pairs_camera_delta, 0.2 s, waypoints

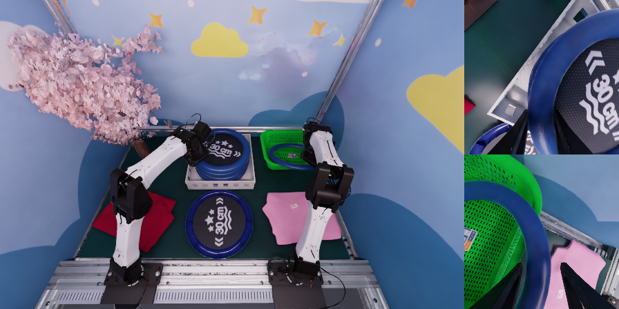R 408 56 819, 45 59 67, 41 53 -74, 60. L -163 26 810, -7 31 95, 77 -59 25, 38. Camera 795, 1 -63 -77

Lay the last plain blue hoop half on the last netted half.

R: position x=+0 y=+0 z=+0 rotation rx=-0.1 ry=+0.0 rz=+0.0 grip=-3 | L: grip=-20
